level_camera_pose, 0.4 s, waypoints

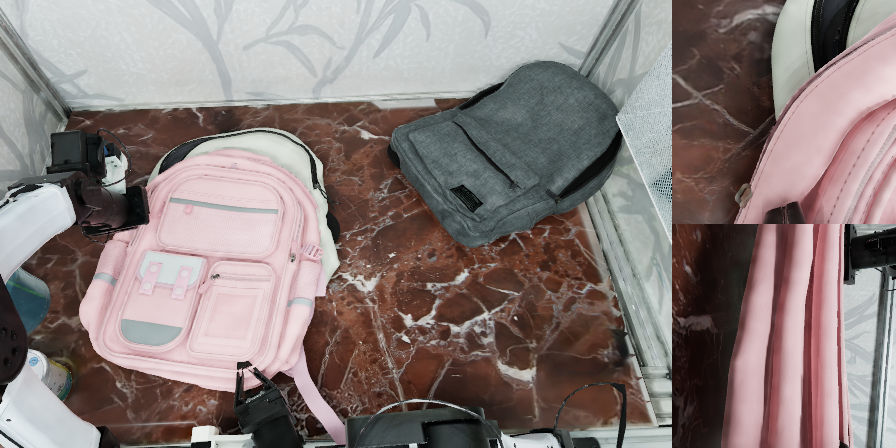R -146 725 144, -46 13 88, -7 -99 11, 42. L -378 725 422, -1 92 40, 98 -7 17, 0. Camera 789, -2 87 48, 100 2 0
R463681286454513588493401511042 L406681355499592540598493517000

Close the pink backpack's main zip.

R463681286454512588493401511001 L401679362508596527600492500000
